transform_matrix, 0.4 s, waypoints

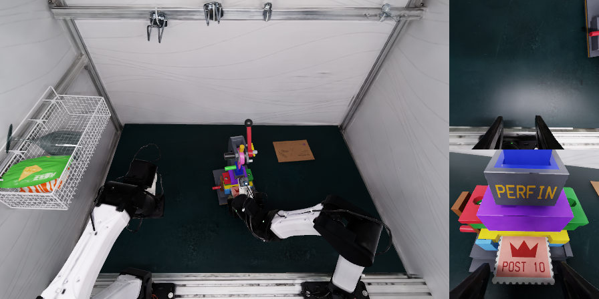R 323 -20 59, 83 17 -52, 20 -98 1, 79. L 215 272 180, 34 0 -94, 1 -100 0, 40. Camera -121 56 877, 64 -1 -77, -1 -100 1
right matrix: 0.511 0.205 0.835 0.323 0.119 -0.979 0.167 -0.020 0.851 0.014 -0.525 0.059; gripper: 0.079
left matrix: 0.942 0.011 0.335 0.215 0.011 -1.000 0.001 0.272 0.335 0.002 -0.942 0.180; gripper: 0.040

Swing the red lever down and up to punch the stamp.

right matrix: 0.523 0.227 0.821 0.293 0.117 -0.974 0.195 -0.029 0.844 -0.006 -0.536 0.090; gripper: 0.074
left matrix: 0.943 0.011 0.334 0.214 0.011 -1.000 0.002 0.272 0.334 0.002 -0.943 0.180
